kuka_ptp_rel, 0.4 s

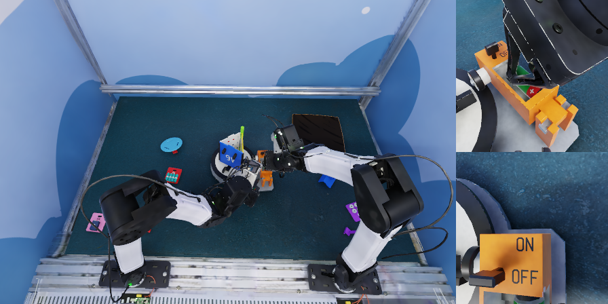R joints 28 102 58 -15 -5 26, 372 -107 58, 42 31 -85, 9 -95 -30, 26. L joints -58 105 41 36 -20 -10, 289 -51 83, 73 -53 -44, -59 -81 0, 9. Camera -123 27 847, 57 2 -82, 2 -100 0

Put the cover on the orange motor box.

R: PTP_REL {A1 -0.70, A2 -5.25, A3 0.70, A4 -6.21, A5 -0.22, A6 -0.44}
R: GRIP(24.9)
L: GRIP(9.6)
